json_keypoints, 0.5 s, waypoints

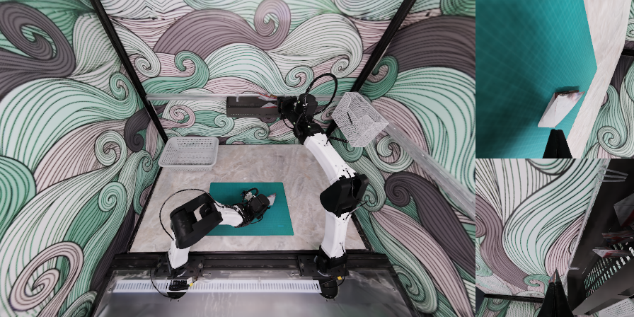R 612 -139 446, 96 29 3, 6 -9 -99, 1. L 272 -91 37, 54 -55 -64, 45 -46 77, 0. Camera -58 59 800, 65 0 -76, 0 -100 0
{"right": {"points": [497.0, -174.4, 443.2, 611.1, -138.3, 456.8, 612.3, -140.2, 436.2]}, "left": {"points": [206.6, -25.5, 113.0, 276.3, -95.6, 44.2, 267.4, -86.5, 28.8]}}

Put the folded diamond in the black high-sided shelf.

{"right": {"points": [536.4, -163.0, 423.9, 650.9, -126.5, 430.9, 651.4, -129.6, 411.2]}}
